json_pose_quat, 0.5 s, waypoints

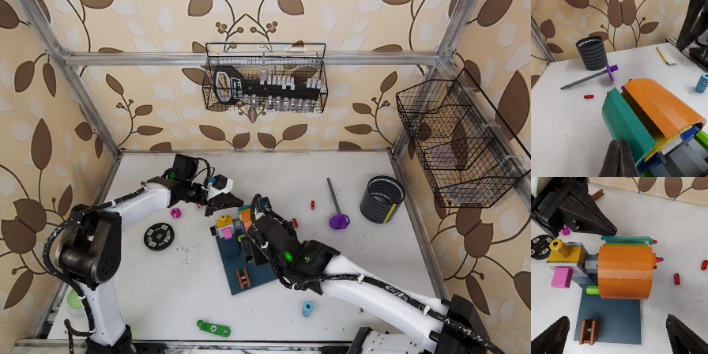R 253 -52 212, 68 33 -65, 39 -92 -6, 87. L 374 21 176, -5 -95 -32, -99 10 -13, 0. Camera -112 -78 901, 63 3 -78, 2 -100 -2
{"right": {"position": [0.253, -0.052, 0.212], "rotation": [0.109, -0.893, -0.168, -0.403], "gripper": 0.087}, "left": {"position": [0.374, 0.021, 0.176], "rotation": [0.394, 0.516, -0.628, 0.430], "gripper": 0.000}}

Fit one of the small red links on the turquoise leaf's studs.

{"right": {"position": [0.255, -0.055, 0.212], "rotation": [0.098, -0.893, -0.163, -0.409], "gripper": 0.085}, "left": {"position": [0.382, 0.040, 0.178], "rotation": [0.389, 0.523, -0.629, 0.424]}}
